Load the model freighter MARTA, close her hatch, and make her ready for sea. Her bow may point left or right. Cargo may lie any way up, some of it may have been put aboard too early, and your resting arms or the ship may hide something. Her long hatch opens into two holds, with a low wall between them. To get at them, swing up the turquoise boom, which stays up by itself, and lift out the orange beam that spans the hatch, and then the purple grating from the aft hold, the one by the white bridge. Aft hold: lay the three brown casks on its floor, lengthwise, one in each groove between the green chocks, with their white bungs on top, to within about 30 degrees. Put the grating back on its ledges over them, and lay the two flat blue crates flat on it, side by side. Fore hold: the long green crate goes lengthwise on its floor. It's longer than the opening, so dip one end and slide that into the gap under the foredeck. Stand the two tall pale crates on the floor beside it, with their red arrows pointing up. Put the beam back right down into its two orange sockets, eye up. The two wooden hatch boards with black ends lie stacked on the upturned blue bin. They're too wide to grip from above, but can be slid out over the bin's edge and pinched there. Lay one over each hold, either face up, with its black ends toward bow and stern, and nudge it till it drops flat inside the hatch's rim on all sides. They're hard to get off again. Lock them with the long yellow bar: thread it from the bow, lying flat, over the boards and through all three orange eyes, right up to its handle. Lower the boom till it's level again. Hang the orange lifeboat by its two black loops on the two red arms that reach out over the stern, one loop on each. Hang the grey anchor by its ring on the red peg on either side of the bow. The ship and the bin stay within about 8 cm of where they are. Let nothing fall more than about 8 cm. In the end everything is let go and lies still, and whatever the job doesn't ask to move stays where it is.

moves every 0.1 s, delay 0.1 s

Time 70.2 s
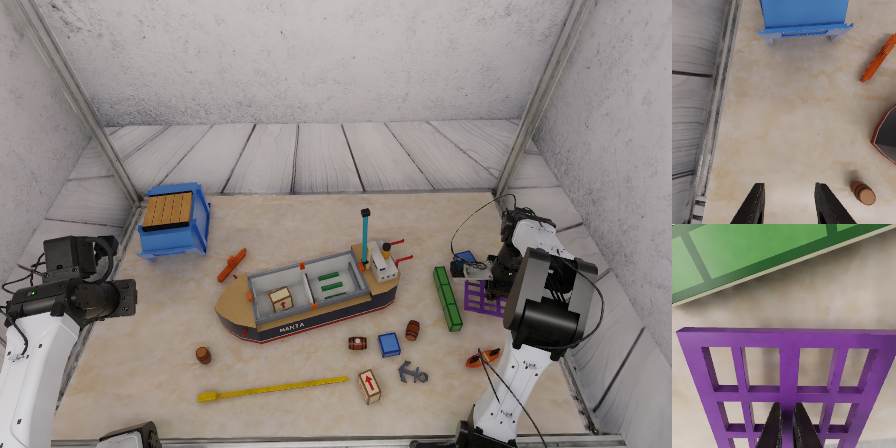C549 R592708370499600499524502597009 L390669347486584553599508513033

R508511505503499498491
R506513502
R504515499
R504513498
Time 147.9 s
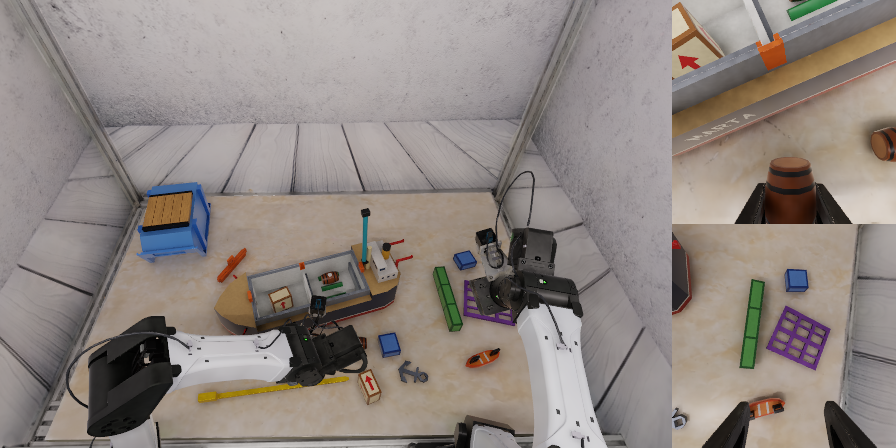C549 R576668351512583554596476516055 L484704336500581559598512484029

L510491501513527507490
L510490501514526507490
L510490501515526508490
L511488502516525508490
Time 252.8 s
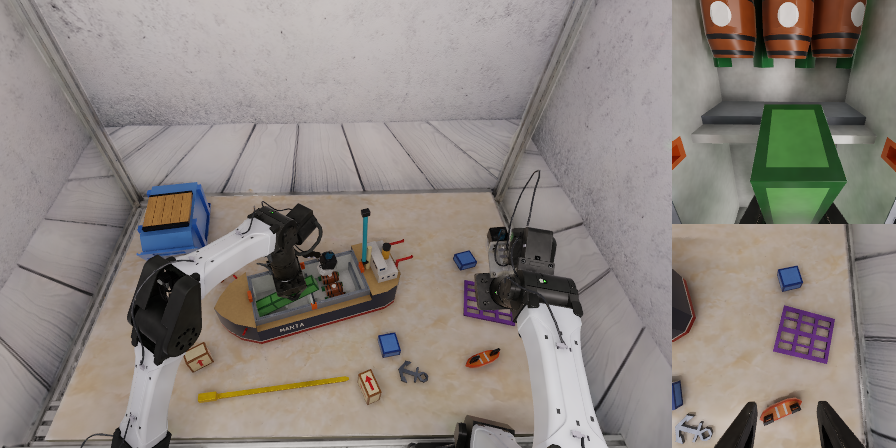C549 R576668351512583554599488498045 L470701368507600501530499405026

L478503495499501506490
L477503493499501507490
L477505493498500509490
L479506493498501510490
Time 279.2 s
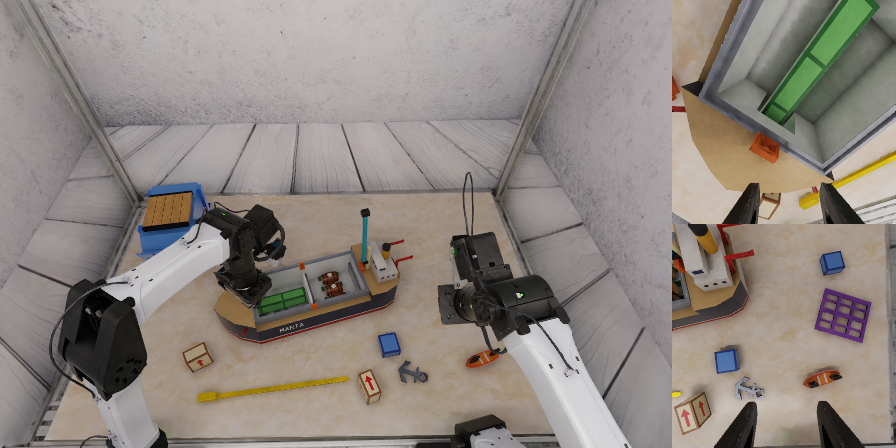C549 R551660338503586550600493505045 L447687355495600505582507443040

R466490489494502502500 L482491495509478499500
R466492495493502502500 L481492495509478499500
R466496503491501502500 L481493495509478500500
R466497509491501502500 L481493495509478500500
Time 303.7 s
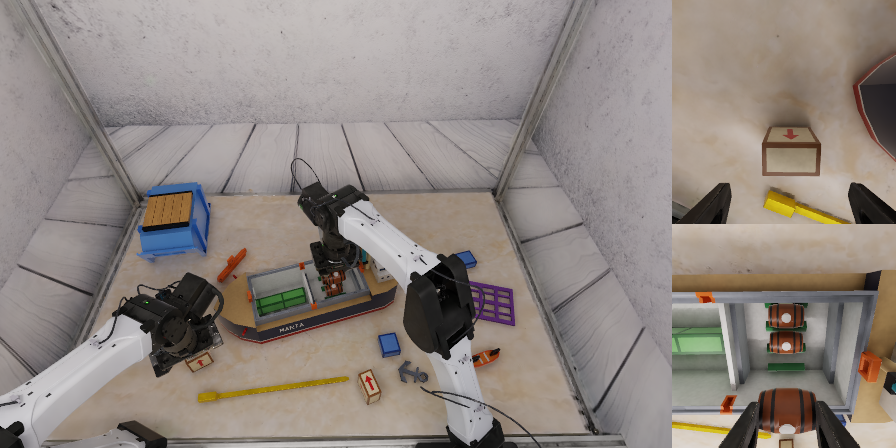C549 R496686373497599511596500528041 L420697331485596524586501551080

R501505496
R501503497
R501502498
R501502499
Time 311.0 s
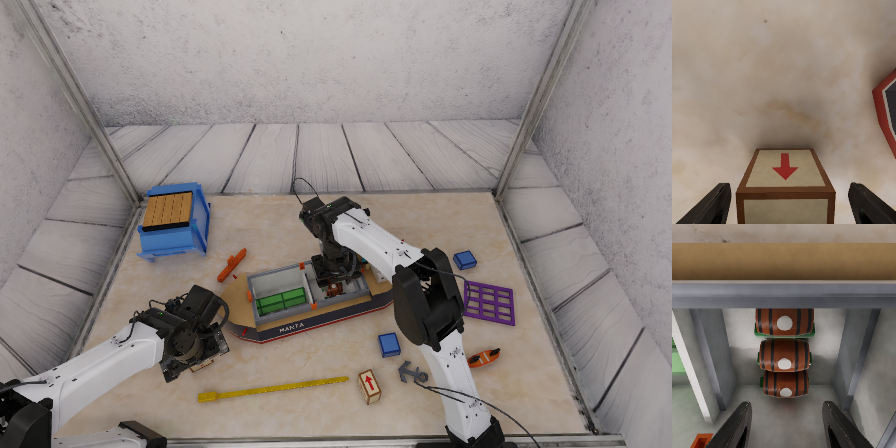C549 R497698372500600501596499528053 L420709333486596526587499550080

R501472501505501503500 L498505498
R501475501505501503500 L498504498
R501478500505501502500 L500502499
R501481500504501502500
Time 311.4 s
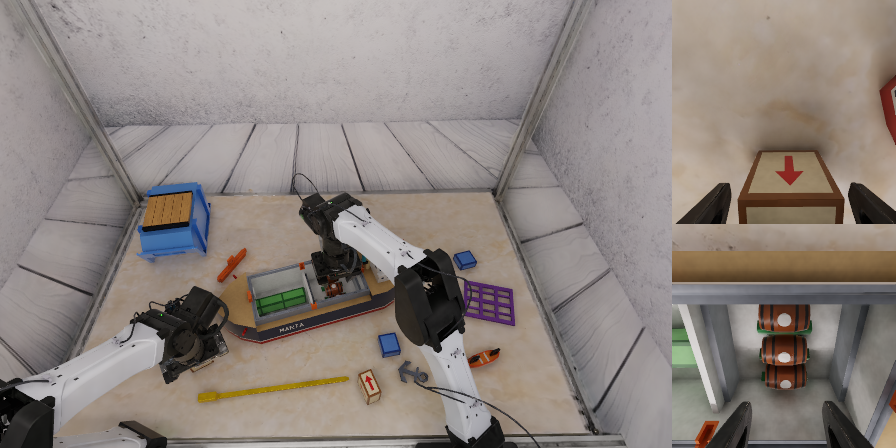C549 R497695372500600502596499528053 L420710333486596525587500550080

R501482501504501502500
R501482501504501502500
R501483501504501502500
R500484501504501502500
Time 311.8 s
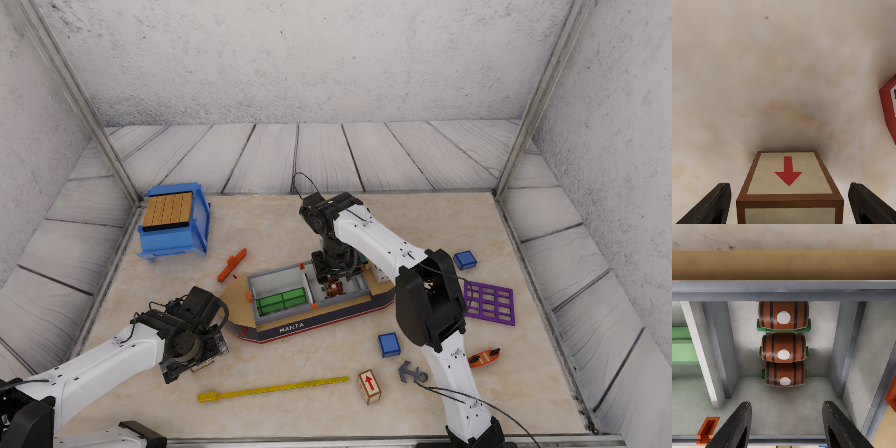C549 R497694372499600503596500528053 L420710333486596525587500549080

R500489501503500502500
R500496501
hold
R500504500
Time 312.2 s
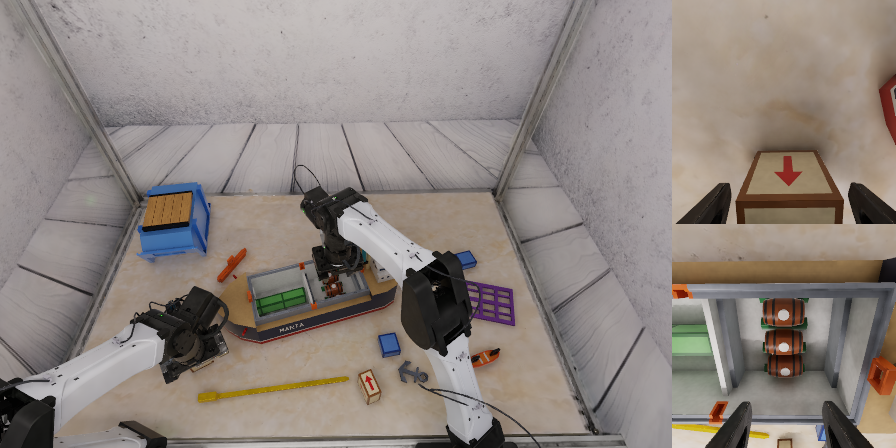C549 R497690373498600507596501528053 L420710333486596525587500549080

R500504500
R500504500
R499504500
R500504500
R500504500
R500504499
R500503499
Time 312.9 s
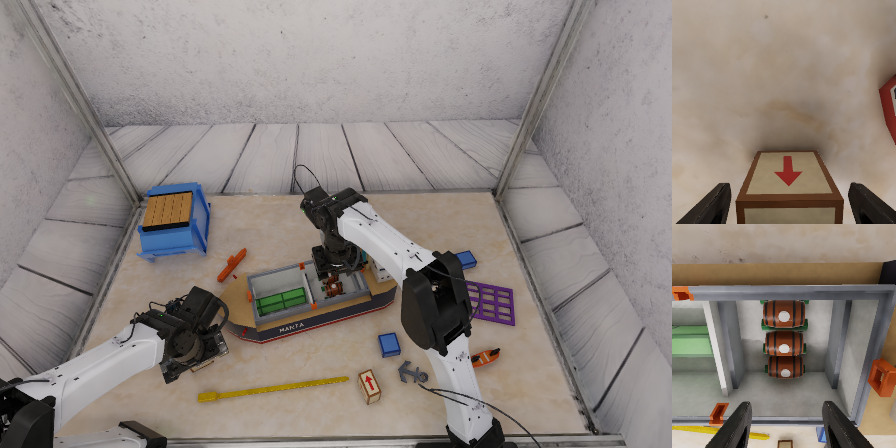C549 R497690373497600507596501528053 L420710333486596525587500549080

R500502499
R500502500
R500502500
L500500500499500500460
L500500500499500500460
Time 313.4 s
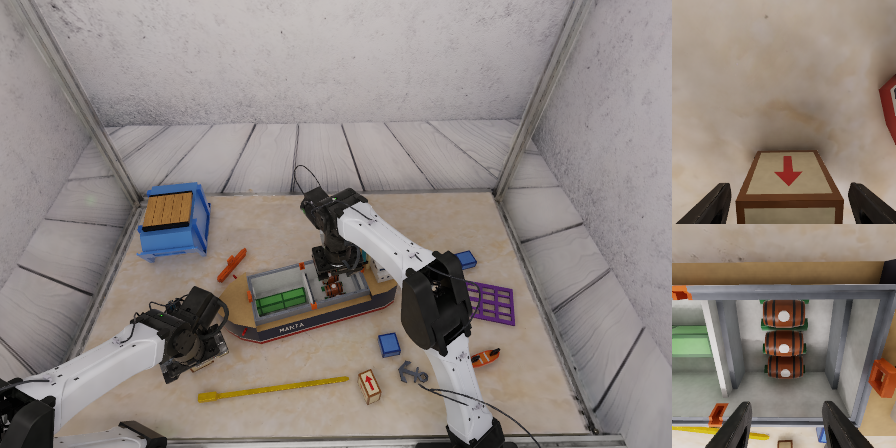C549 R497690373497600507596501528053 L420710333486596525587500549062

L500500500499500500478
L500499501500500500491
L500499501500500500491
L500499501500500500491
L500494501
L500490500
L500481501
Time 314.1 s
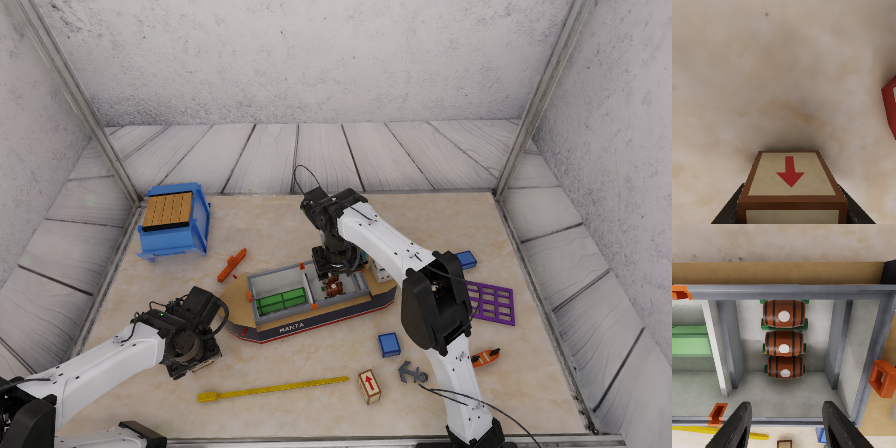C549 R497690373497600507596501528053 L420710332486596524587500550050

L501473502
L501475503
L500480502
L499489499
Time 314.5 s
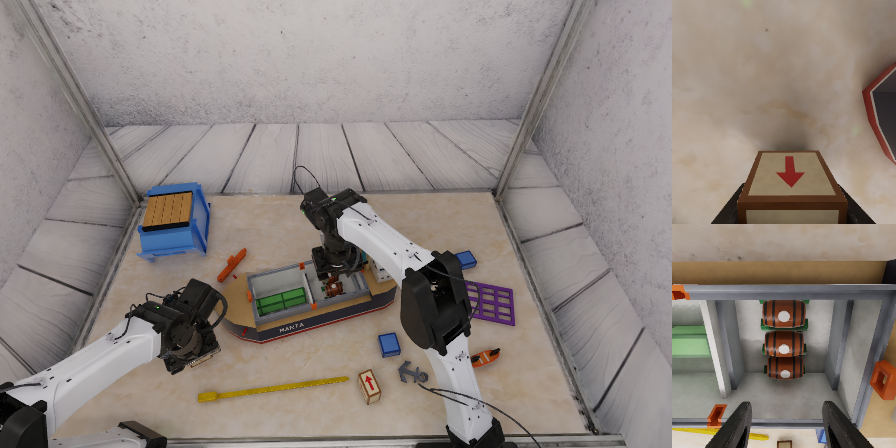C549 R497691373498600506596500528053 L420704333486596524587500550050

L499493499
L501493501
L501493502
L501493503
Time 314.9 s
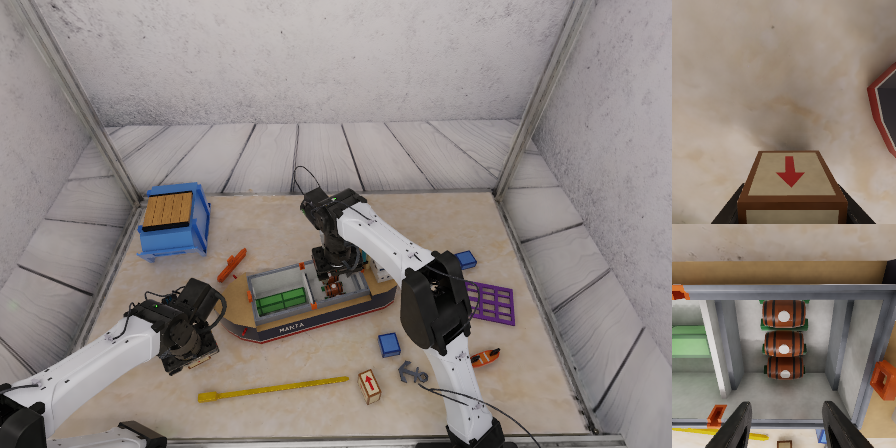C549 R497691373498600506596500528053 L420704332486596522587501550050

L502493503
L502493503
L501495502
L500498501
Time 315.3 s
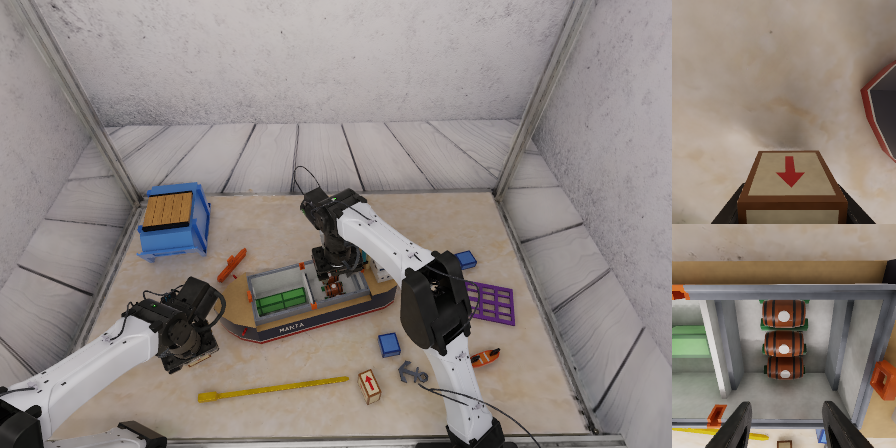C549 R497691373498600506596500528053 L420703333486596524587500550050

hold
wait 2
R509497489500497499494
R519495477501493499494
R527493467501490499500
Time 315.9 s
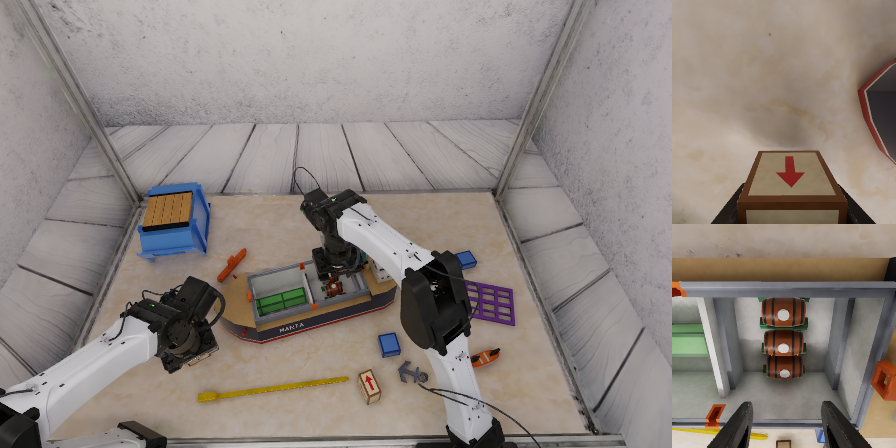C549 R500693369500600503595499530048 L420703333486596524587500550050

R528483467504489501494
R525478473506489503494
R526482473505489502500
R521489481504492501500
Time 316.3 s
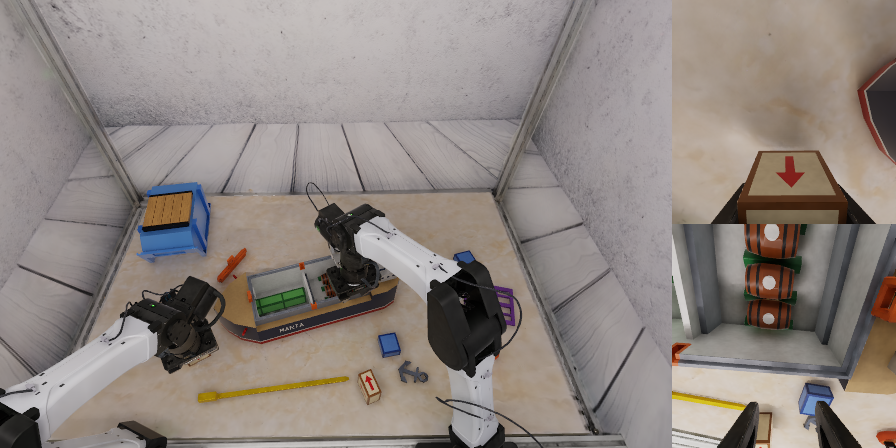C549 R509689357500600503591499540042 L420703333486596524587500550050

R524491480503491500493
R527491479503490500493
R533490473502489500500
R525488480503491501500
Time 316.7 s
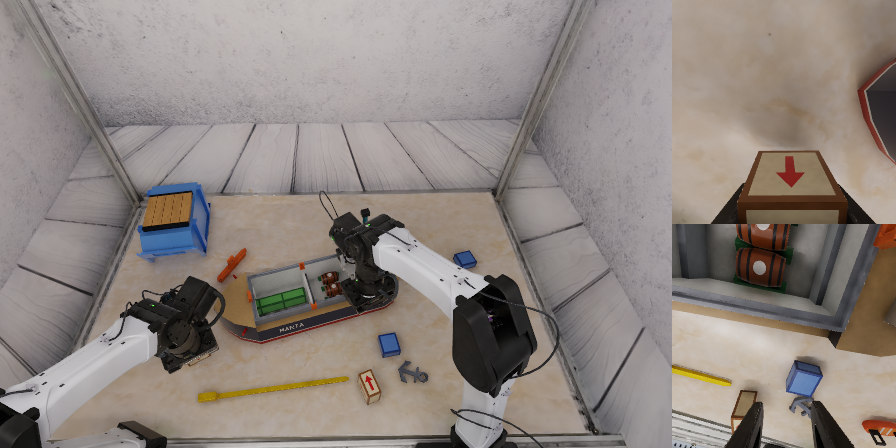C549 R517688349501600502587498549036 L420703333486596524587500550050

R528490483503489500493
R533493483502487499493
R541496480500485499500
R544494484501484499493 L504487505
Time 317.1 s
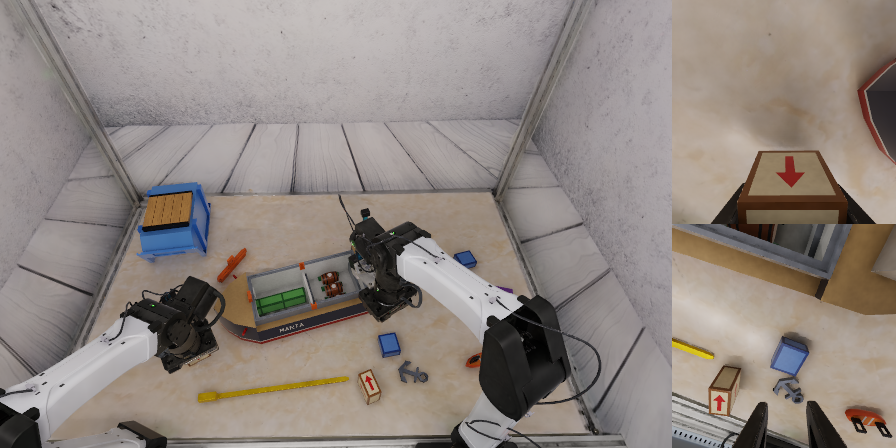C549 R526686345500600503582498557030 L420703333486596524587500550050

R545495488501482499493 L508474511499501500490
R546498490500481498500 L512462517500502500490
R533500491499484498500 L509473511
R533500492499484498500 L510477508497502501490
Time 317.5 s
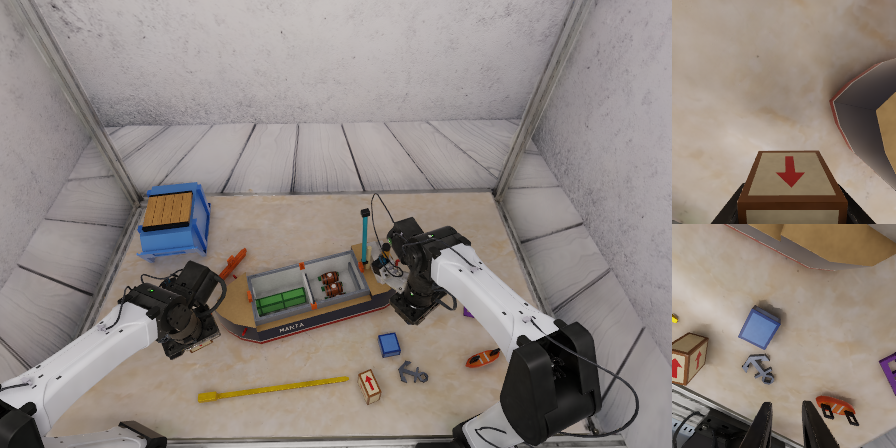C549 R540685343501600504574497567023 L423692340488595529587496549050

R536500493499483499500 L510479507495503502490
R544500492500482499500 L515471515496504502490
R533499492500485499500 L512478511498503501490
R530500493500483499500 L515484513498504501490
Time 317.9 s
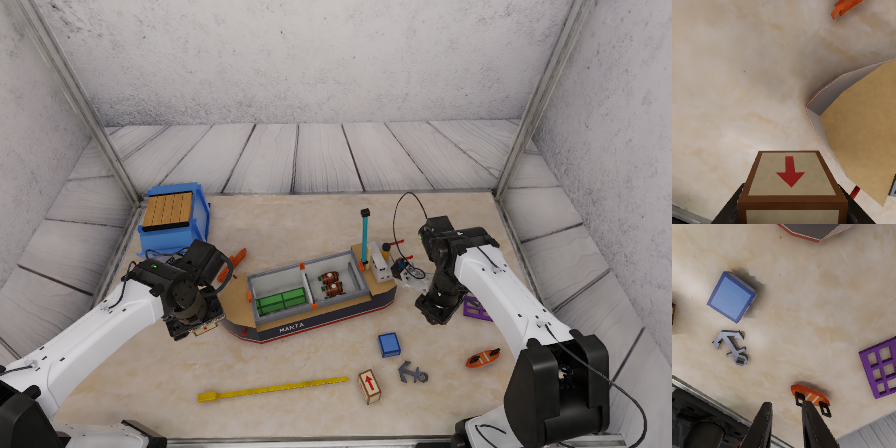C549 R552685343501600503566497575023 L427684345489595528588497547050

R533501496500482499500 L518490515496504502490
R541502497500482499500 L525487523497505501490
R541505503500483499500 L530490529499505501490
R536508509500483500500 L531494528499506501490
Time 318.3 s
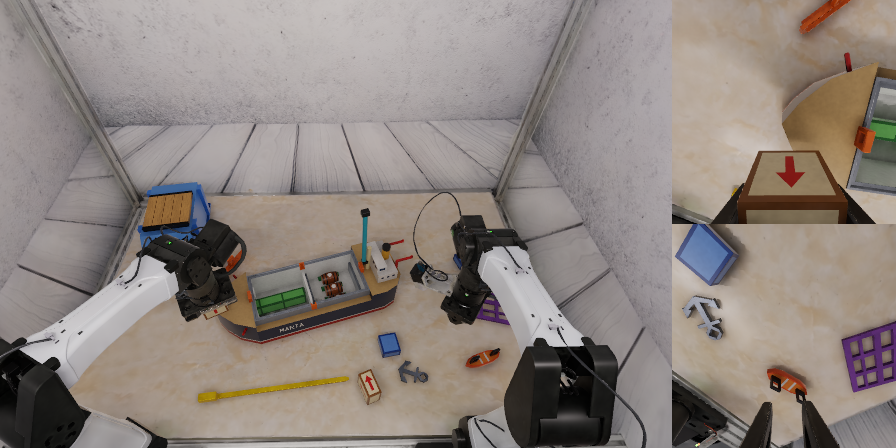C549 R564685344502600503555496583023 L434679352489596527590498543050

R534511516499483500500 L532499527498506501490
R523507515501487500500 L522501518498504501490
R521506521502488500500 L523503518499504501490
R522507524503489500500 L526504519499504500490
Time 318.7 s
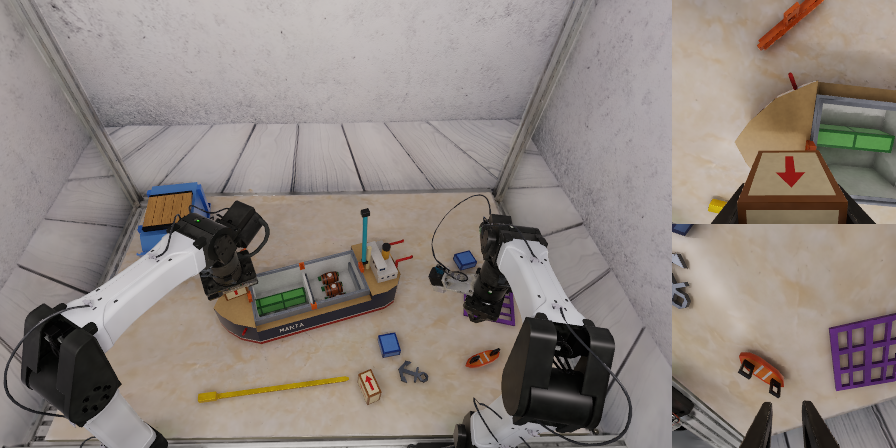C549 R573689347502600500545499589023 L442679360490596527592499539050

R528512529502490500500 L534505525499505500490
R522510522502492500500 L526506519499504500490
R520510523502492500500 L527510517499505500490
R521510526502491500500 L529512517499505500490
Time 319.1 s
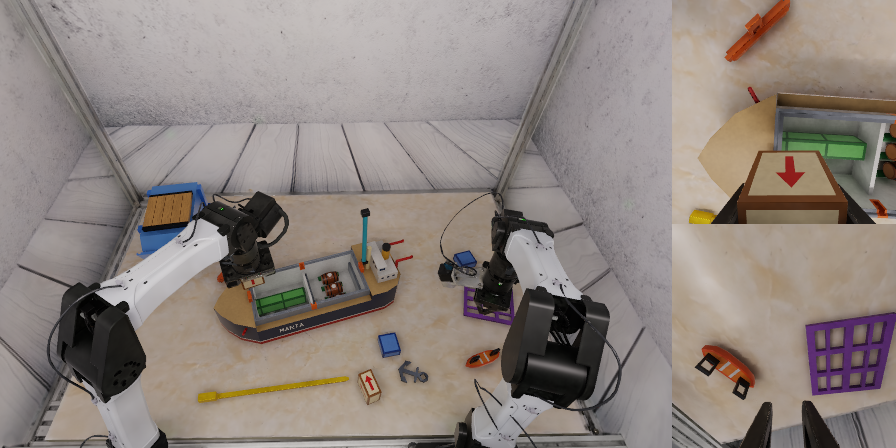C549 R580693355502600499538500592023 L450680367491596527594499535050

R525513529502492501500 L535514521499506500490
R520512522501493501500 L529514516499505500490
R516510517501494501500 L518510508499503500490
R512507516502494501500 L510506503
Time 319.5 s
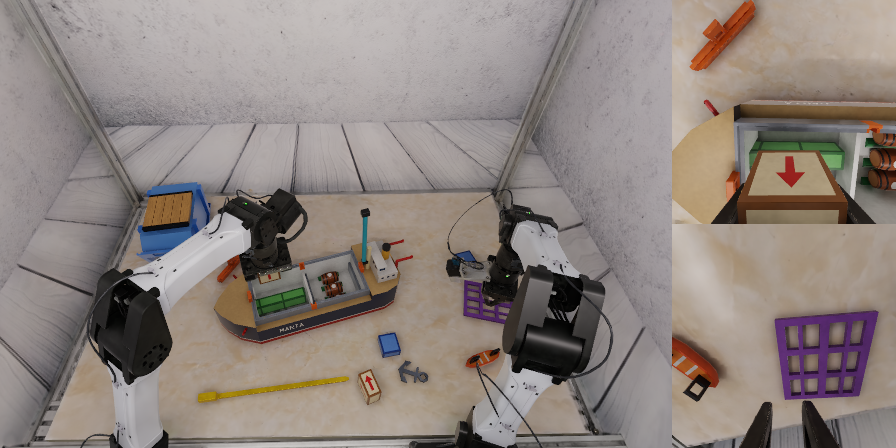C549 R587698362501600498532501595023 L458684373491596526595501530050

R512507516502495501500 L509503504
R511507513502496501500 L509504503
R509506511501497501500 L509506503
R507504509 L508506501
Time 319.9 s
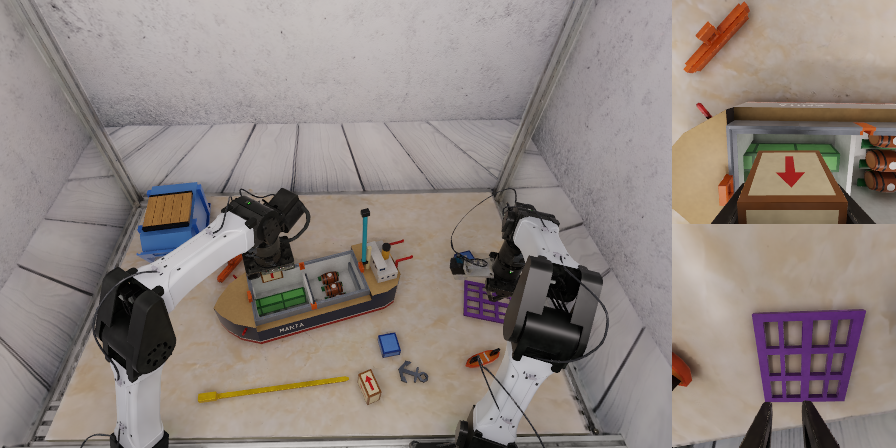C549 R591701367501600499528501596023 L459684374492596527595500530050

R506503508501498501500 L508505502
R506503506 L507505502500501500490
R506503506501498501500 L507505502
R506504506 L507505501
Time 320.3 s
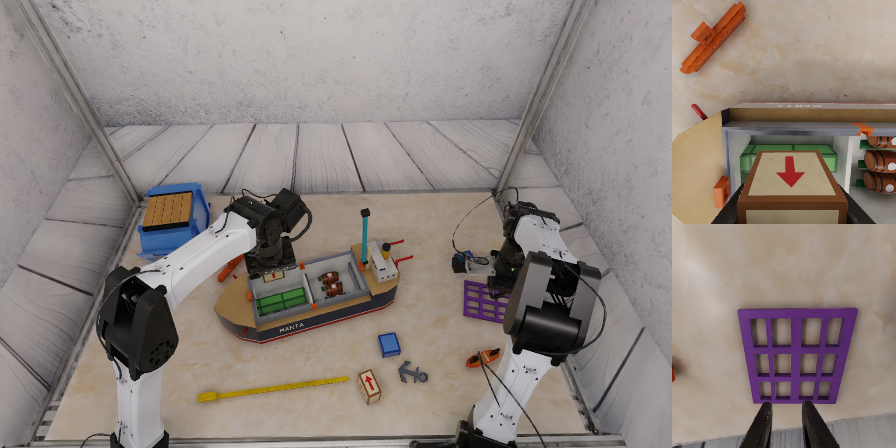C549 R593702369501600499526501597023 L460684374492596527595500530050

R504503504 L507505501
R503501503 L506505502
R502499502 L505504502
R501499501 L505504502
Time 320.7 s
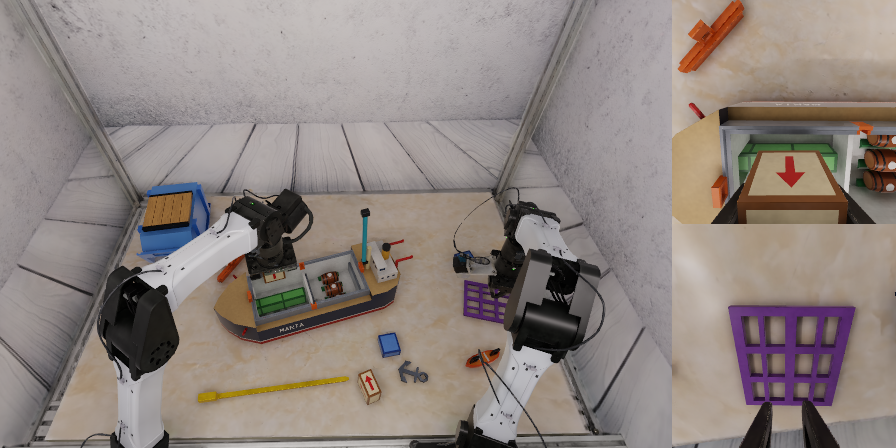C549 R593703370502600499525500597023 L460685374492596527596500529050

L505504502
L505504502
L503502502
L502500501
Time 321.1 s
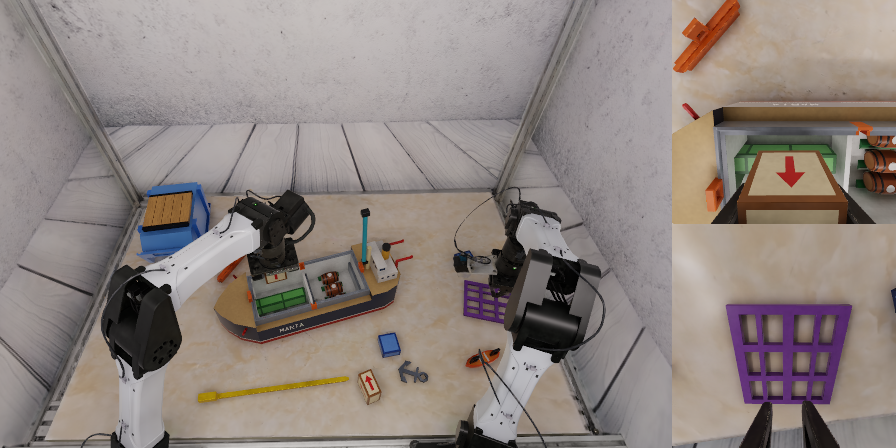C549 R594703370501600500525500597023 L462686374491596526596501529050

hold
hold
hold
hold
